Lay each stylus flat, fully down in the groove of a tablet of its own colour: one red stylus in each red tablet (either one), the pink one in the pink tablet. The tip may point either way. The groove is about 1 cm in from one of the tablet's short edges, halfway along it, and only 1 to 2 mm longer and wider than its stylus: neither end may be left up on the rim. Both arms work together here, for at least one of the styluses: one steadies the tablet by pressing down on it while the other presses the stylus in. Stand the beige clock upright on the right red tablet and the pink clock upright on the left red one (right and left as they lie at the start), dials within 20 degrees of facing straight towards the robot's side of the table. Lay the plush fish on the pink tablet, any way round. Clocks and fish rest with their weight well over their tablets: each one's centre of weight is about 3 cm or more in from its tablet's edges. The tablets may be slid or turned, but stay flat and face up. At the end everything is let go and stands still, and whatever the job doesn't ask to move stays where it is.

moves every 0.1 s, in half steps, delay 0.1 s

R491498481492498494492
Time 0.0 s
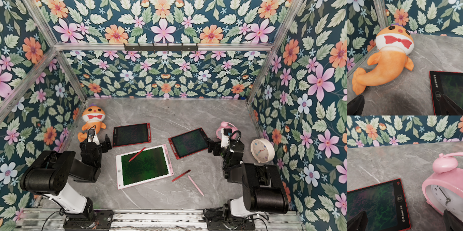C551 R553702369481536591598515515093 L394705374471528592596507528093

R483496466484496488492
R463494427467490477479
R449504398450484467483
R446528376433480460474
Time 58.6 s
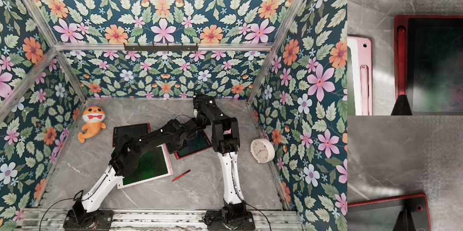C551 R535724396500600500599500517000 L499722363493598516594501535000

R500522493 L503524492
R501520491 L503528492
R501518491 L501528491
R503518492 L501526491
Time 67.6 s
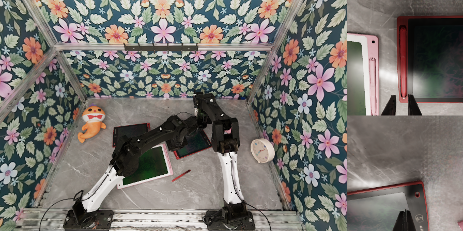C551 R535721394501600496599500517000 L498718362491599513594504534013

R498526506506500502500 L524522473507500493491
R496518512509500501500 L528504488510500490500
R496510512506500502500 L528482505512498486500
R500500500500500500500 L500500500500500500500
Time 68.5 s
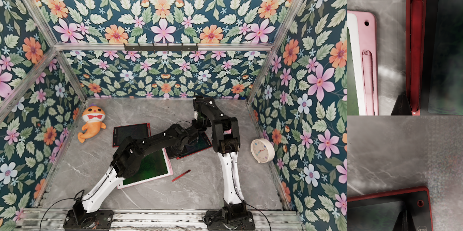C551 R535725393501600497599500517000 L497727356487599510594509533000

hold
hold
R500506497
R500506497
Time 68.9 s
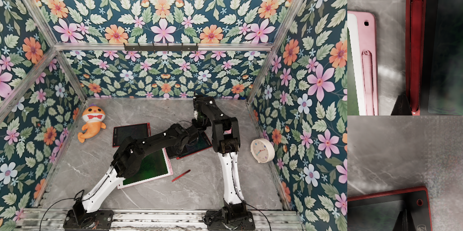C551 R535725393501600497599500517000 L497727357486599510594510533000

R500508497
R501508498
R501508498
R500508497
R501512498 L500496500
R501516498 L500492500
R501518498 L500488500
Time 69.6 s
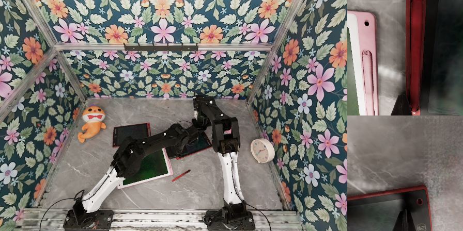C551 R535725393501600497599500517000 L497727357486599510594510533000

R501520498 L500486500
R500518500 L498484499
R500518500 L498484499
R501518498 L503490500506498492500
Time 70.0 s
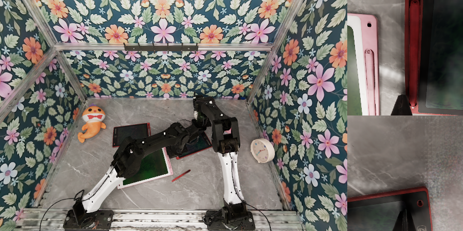C551 R535725393501600497599500517000 L498725357486599510594510533000

R501516498 L507492500510496485500
R501514498 L512490501510496485500
R500514497 L523474506512498484500
R500514497 L527474510509498487500
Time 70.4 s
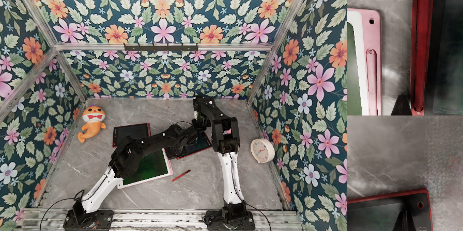C551 R535725393501600497599500517000 L497727356488599511594508533000

R500514497 L525474506508498489500
R501512496 L525474503507498490500
R502512494 L527476504507498490500
R502512494 L525476506507498490500
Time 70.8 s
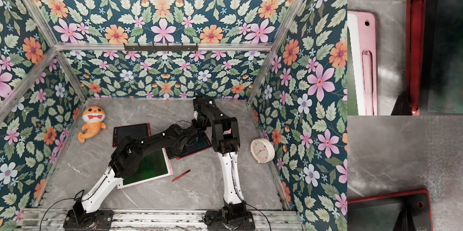C551 R535725393501600497599500517000 L497726357489599512594507534000

R502512494 L523482506506498492500
R500512493 L518488503505498493500
R500512493 L513492499503498495500
R500512493 L510496497
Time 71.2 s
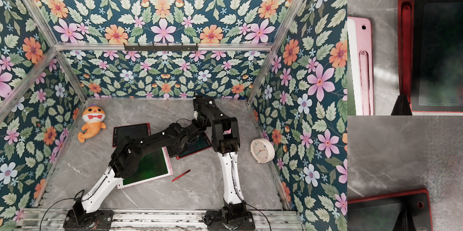C551 R535725393501600497599500517000 L499724358491599514594504534000

R502512494 L510496497
R502512494 L510496497
R502512494 L508496496
R502512494 L507498497
